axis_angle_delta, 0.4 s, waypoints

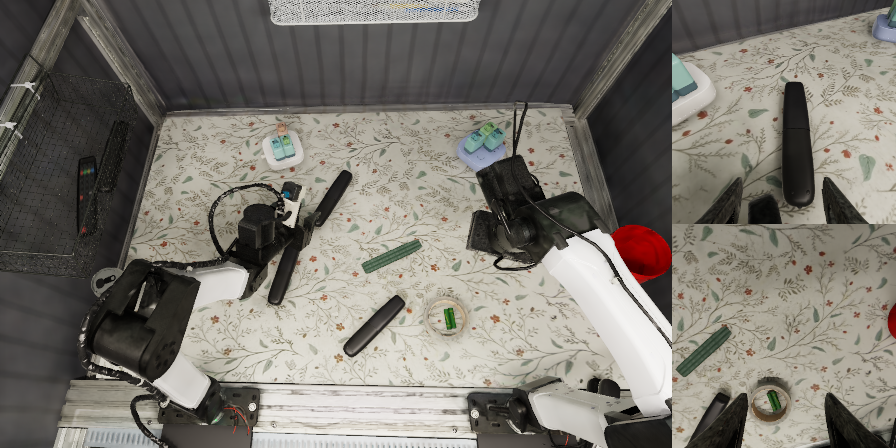R 283 -241 191, 32 -9 -94, -26 -97 0, 55. L 408 128 68, 77 -43 -46, -49 -87 0, 54. Camera -1 -3 868, 42 7 -90, 2 -100 -6

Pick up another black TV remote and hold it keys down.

right position: 0.0 0.0 0.0; gripper: 5.6
left position: 2.1 -2.4 -0.6; rotation: -0.50 -0.86 -0.09 3.7; gripper: 5.3
